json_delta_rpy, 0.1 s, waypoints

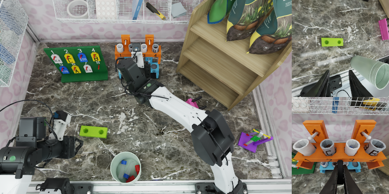R 498 25 188, 90 0 -44, 0 -100 -1, 13. L 163 246 170, 32 -34 -88, -12 -94 32, 42. Camera 21 -1 896, 40 -1 -91, 0 -100 1

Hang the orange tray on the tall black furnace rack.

{"right": {"position": {"x": 0.1, "y": 0.1, "z": -4.9}, "rotation": {"roll": -0.6, "pitch": 0.4, "yaw": 0.5}, "grip": 0.00}, "left": {"position": {"x": 0.4, "y": 0.2, "z": 0.2}, "rotation": {"roll": 0.2, "pitch": 0.2, "yaw": 0.2}}}
